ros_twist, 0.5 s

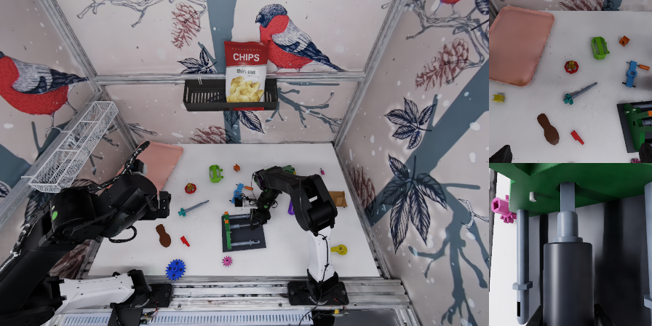R 241 -87 50, -46 44 -77, 87 5 -49, 32. L 187 209 360, 71 0 -70, -1 -100 0, 97. Camera -127 -58 881, 64 0 -77, -1 -100 -1

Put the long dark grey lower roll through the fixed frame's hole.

right_twist: {linear: {x: -0.002, y: 0.007, z: 0.000}, angular: {x: 0.00, y: 0.00, z: 0.00}}
right_gripper: {position: 0.000}
left_twist: {linear: {x: 0.000, y: 0.000, z: 0.000}, angular: {x: 0.00, y: 0.00, z: 0.00}}
left_gripper: {position: 0.097}
